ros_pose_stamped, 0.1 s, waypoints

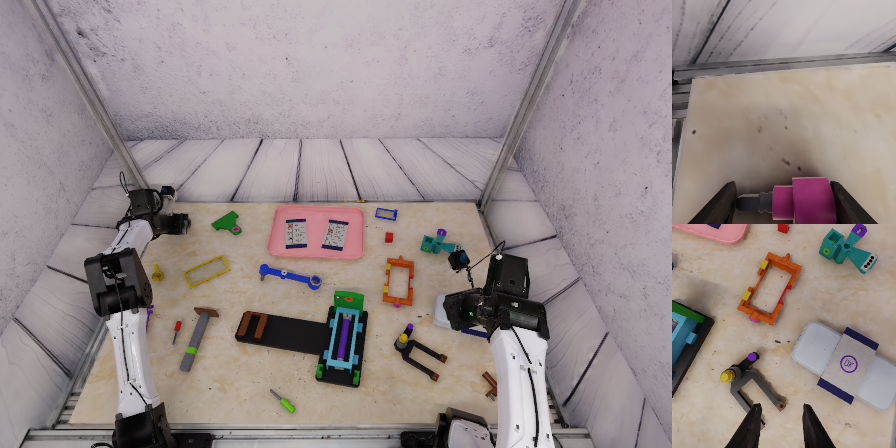R 246 -326 195, 55 14 -82, 25 -97 1, 26. L 644 453 27, 70 -5 -71, -8 -100 -1, 61. Camera -133 -67 892, 66 0 -75, 0 -100 0
right_pose: {position: {x: 0.2458, y: -0.3256, z: 0.1949}, orientation: {x: -0.947, y: -0.122, z: -0.295, w: 0.035}}
right_gripper: {position: 0.0257}
left_pose: {position: {x: 0.6438, y: 0.4530, z: 0.0274}, orientation: {x: 0.925, y: -0.037, z: 0.378, w: 0.012}}
left_gripper: {position: 0.0609}

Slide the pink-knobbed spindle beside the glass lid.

right_pose: {position: {x: 0.2459, y: -0.3255, z: 0.1941}, orientation: {x: -0.947, y: -0.120, z: -0.296, w: 0.033}}
right_gripper: {position: 0.0260}
left_pose: {position: {x: 0.6215, y: 0.4515, z: 0.0718}, orientation: {x: 0.924, y: -0.038, z: 0.379, w: 0.014}}
left_gripper: {position: 0.0195}
